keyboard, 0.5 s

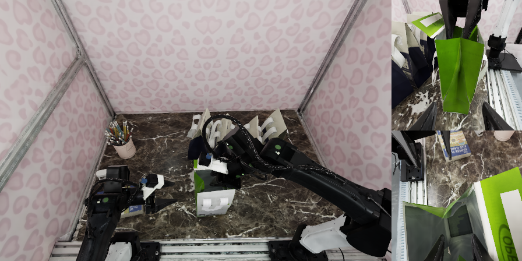R 47 616 295, -61 79 5, 9 1 100, 30. L -93 647 262, 94 26 20, 21 0 -98, 57. Camera 879, -2 77 63, 100 2 0

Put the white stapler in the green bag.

R> d41 r37 e1 j3 z19
